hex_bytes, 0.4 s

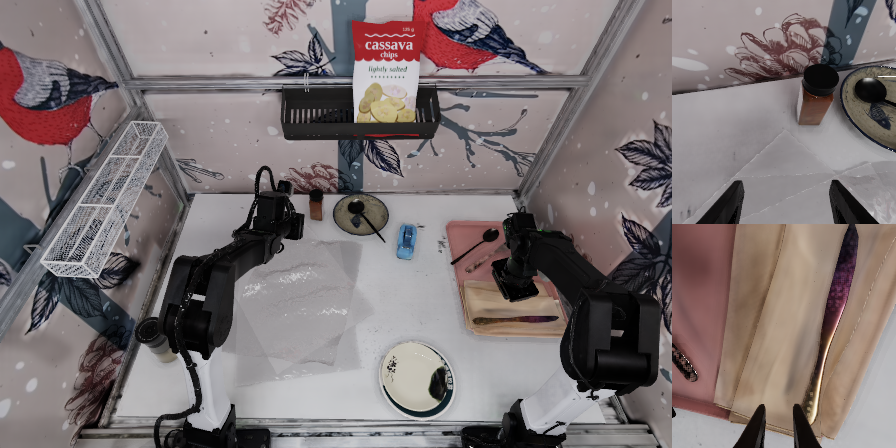R 423 797 443, 16 98 11, 20 7 -98, 21. L -131 760 656, 16 58 80, 98 0 -19, 62. Camera 887, 0 77 64, 100 0 0

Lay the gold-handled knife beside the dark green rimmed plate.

8928AB8797A07CD911C36800800800800800800522
